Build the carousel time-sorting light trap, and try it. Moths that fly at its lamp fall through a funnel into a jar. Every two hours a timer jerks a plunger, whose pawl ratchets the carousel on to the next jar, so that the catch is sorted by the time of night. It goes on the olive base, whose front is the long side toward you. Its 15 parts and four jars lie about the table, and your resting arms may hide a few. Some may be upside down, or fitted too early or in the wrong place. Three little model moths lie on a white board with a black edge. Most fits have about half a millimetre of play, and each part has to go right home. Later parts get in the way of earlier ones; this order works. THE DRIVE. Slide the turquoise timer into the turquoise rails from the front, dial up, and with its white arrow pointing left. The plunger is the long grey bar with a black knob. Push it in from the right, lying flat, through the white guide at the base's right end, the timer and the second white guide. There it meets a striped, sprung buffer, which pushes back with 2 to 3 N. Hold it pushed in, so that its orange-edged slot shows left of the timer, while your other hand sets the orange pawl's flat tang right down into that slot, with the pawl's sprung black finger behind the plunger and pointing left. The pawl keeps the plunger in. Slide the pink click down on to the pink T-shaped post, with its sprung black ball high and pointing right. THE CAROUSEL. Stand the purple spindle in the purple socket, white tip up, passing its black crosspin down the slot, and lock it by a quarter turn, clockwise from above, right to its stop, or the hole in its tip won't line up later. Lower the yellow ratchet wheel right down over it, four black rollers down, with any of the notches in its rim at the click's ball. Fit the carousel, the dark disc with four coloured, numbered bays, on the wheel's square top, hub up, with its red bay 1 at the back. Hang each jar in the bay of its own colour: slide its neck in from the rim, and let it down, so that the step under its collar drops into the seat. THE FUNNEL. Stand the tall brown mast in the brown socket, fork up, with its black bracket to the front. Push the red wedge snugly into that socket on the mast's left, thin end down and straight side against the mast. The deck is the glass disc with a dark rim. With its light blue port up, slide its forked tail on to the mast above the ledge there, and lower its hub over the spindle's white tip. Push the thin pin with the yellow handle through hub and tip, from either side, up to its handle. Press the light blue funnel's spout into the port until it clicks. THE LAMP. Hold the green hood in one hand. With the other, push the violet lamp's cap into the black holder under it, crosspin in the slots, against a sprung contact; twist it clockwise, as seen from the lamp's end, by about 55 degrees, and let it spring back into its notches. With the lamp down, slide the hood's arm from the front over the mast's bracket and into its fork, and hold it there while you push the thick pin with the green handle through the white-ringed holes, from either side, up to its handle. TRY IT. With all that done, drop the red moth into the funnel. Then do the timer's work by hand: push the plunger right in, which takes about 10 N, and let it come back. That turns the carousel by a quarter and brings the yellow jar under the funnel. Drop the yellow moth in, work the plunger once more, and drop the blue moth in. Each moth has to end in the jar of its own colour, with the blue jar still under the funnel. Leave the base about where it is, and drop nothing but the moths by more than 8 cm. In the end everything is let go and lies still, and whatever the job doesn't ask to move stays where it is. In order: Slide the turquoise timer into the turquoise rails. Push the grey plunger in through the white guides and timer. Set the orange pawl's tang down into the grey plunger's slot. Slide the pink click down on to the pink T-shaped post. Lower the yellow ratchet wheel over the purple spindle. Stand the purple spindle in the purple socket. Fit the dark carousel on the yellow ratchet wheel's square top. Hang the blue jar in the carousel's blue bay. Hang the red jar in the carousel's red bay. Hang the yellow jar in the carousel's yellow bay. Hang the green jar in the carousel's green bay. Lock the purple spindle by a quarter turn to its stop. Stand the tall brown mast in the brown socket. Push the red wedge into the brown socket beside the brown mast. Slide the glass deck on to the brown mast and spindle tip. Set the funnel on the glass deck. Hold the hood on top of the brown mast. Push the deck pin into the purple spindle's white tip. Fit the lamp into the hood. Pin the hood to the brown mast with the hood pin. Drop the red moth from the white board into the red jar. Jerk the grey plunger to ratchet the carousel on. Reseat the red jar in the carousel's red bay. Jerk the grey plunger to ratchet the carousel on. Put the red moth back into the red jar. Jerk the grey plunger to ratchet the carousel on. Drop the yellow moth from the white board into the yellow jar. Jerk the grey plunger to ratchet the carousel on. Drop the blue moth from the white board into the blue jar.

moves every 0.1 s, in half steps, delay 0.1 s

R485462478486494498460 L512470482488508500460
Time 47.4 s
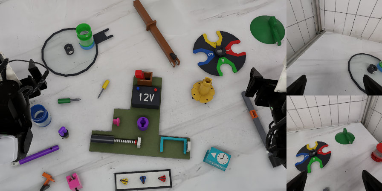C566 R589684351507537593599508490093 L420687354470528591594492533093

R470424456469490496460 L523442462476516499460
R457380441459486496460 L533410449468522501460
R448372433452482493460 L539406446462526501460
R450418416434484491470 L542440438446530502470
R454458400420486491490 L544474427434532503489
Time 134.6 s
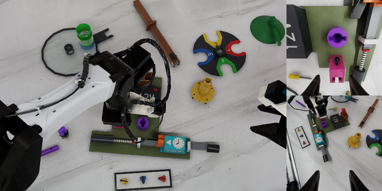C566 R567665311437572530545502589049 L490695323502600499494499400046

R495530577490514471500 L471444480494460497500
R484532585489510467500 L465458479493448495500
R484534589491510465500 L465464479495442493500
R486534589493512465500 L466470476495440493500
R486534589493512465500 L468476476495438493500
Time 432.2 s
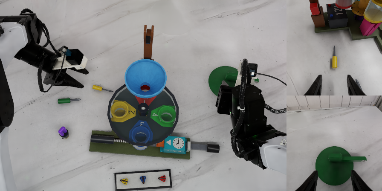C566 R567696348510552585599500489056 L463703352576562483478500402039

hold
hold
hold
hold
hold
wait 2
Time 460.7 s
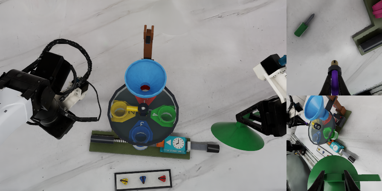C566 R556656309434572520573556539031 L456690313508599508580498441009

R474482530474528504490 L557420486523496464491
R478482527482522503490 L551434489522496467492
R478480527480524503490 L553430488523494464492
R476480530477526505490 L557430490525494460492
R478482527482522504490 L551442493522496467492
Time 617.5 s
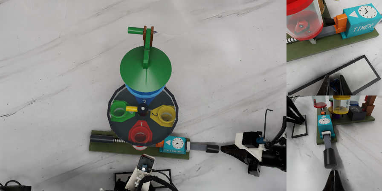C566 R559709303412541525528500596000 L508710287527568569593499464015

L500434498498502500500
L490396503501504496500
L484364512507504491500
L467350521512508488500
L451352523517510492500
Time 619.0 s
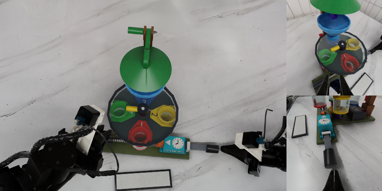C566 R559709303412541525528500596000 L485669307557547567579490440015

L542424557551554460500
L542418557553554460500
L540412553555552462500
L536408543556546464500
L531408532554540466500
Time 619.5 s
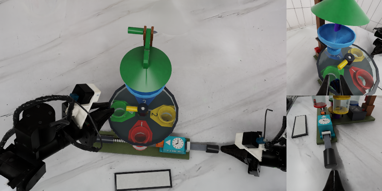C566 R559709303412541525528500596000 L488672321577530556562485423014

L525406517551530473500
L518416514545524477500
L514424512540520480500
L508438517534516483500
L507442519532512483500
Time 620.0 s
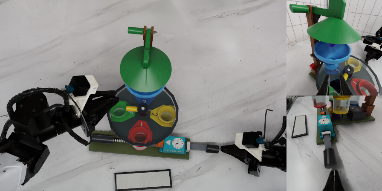C566 R559709303412541525528500596000 L490668325587513547548490413014

L507438519532512483500
L505436522532510483500
L503434524530510486500
L505432520528506486500
L506432513525504488500
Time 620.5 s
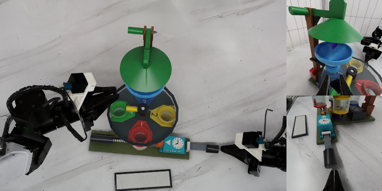C566 R559709303412541525528500596000 L490668327591506542542493410014

L505438509521502491500
L503444510519500491500
L502448512517498492500
L502450512517498492500
L501458510513498494500
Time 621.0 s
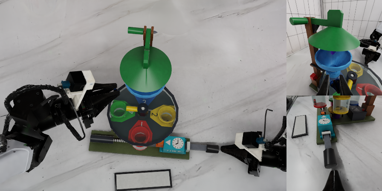C566 R559709303412541525528500596000 L491664328591502541541497409014

L501470506510498497500
L500484502
L498492500
L500494500
hold
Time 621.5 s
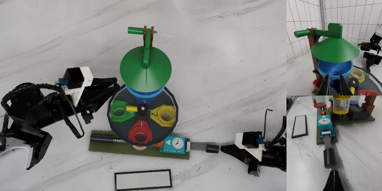C566 R559709303412541525528500596000 L491661329591499541541500409014

hold
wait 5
L504504501
L511504505
L511504507
L515506506
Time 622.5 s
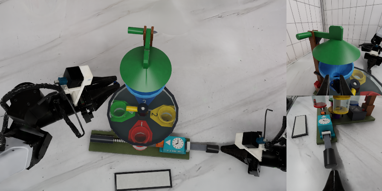C566 R559709303412541525528500596000 L491659329591497541541501409014

L515512508
L515516508
L516518512494498501500
L518518512
L516516510
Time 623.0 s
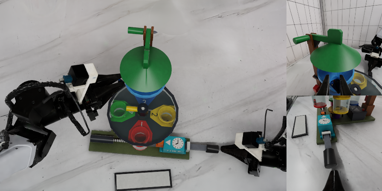C566 R559709303412541525528500596000 L494659330591497542542501409014

L516514510
L516512512
L516512512
L516512510
L516512510
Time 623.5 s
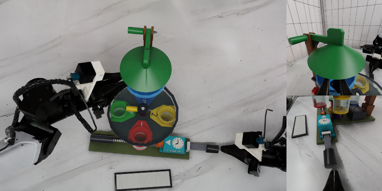C566 R559709303412541525528500596000 L497659332591498542542501409014

L516514510
L516514510
L516514510
L516512510
L511512507
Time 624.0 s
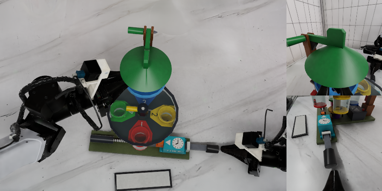C566 R559709303412541525528500596000 L500659333591498542542500409014

L507510505
L505510503
L505510503
L505510503
L505510503
L504508501
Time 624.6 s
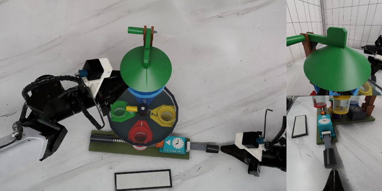C566 R559709303412541525528500596000 L500660333591499542542500409014

L502504500
hold
hold
hold
hold
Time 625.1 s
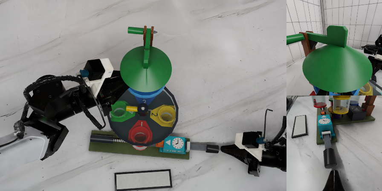C566 R559709303412541525528500596000 L500660333591498542542500409014

L500502500498500500514
L500502500498500500510
L500502500498500500506
hold
hold
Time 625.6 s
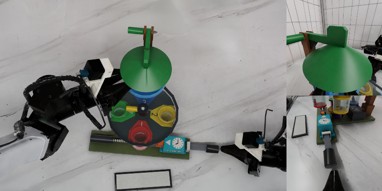C566 R559709303412541525528500596000 L500660333591498542542500409025

hold
hold
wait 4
R518484496500502500540 L474502488
R537466493498502498540 L448502475
R551444503495506493540 L428502464
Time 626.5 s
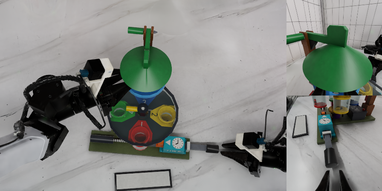C566 R561708303413542527530501596039 L498661333590499543543499410025

R552428511492506489521 L421498457
R531438502491502491513 L446498461
R526444498485506492500 L454502460498506500535
R524452497481506495500 L458506459496506503535
R529452504483510492500 L454508462496506503519
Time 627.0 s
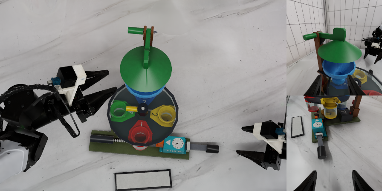C566 R570697306418549531534498594059 L486659328589497545545500411059

R525460507485508494500 L465506467496506503500
R512476500486506498500 L471510470496506501500
R503486495488504502500 L474514471494506501500
R501492496490502501500 L474514473494504501500
R504492499494502501500 L476510475496504501500
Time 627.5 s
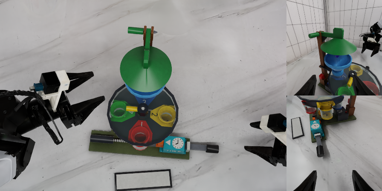C566 R572693307420553530536501593059 L479657325590497544544500410059

R504492501 L480510475496504501500
R504490501 L481510476496504501500
R505492503 L481510478496504501500
R502494502 L483510478
L487512482494504501500
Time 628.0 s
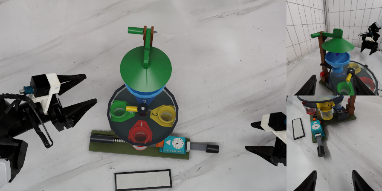C566 R573692307421553530537503593059 L476656323590497544544501410059

L494514483494504501500
L496514486
L496512488
L496512488
L494512489
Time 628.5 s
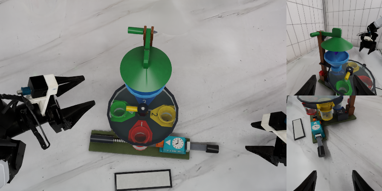C566 R573691307421553530537503593059 L475657322590498543543500409059

L497510490
L497506494
hold
hold
hold
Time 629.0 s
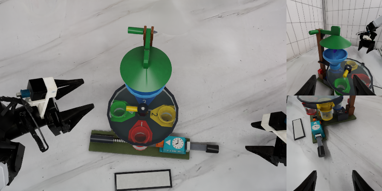C566 R573691307421553530537503593059 L475658321591498542542499409059

hold
hold
hold
hold
hold
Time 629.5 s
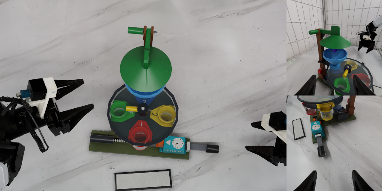C566 R573691307421553530537503593059 L475658321591498542542498409059

hold
hold
hold
hold
hold
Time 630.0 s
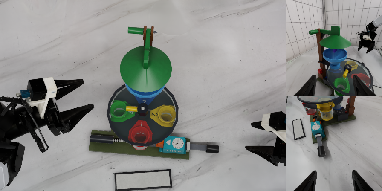C566 R573691307421553530537503593059 L475658321591498542542498409059

hold
hold
hold
hold
hold
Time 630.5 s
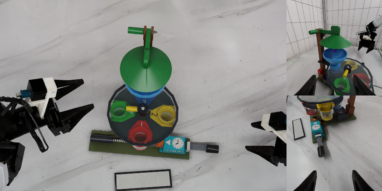C566 R573691307421553530537503593059 L475658321591498542542498409059

done
